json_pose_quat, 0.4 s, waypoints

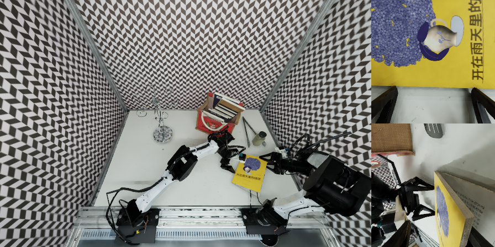R 249 -366 90, 44 65 -62, -35 -51 -79, 60. L 257 -234 15, -43 -67 -60, -85 53 1, 92. Camera -42 64 796, 63 1 -78, 0 -100 -1
{"right": {"position": [0.249, -0.366, 0.090], "rotation": [0.420, -0.859, 0.265, -0.127], "gripper": 0.060}, "left": {"position": [0.257, -0.234, 0.015], "rotation": [0.391, 0.434, -0.783, 0.213], "gripper": 0.092}}

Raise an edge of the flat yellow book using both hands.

{"right": {"position": [0.273, -0.345, 0.111], "rotation": [0.427, -0.857, 0.264, -0.120]}, "left": {"position": [0.253, -0.235, 0.013], "rotation": [0.387, 0.435, -0.786, 0.208], "gripper": 0.093}}
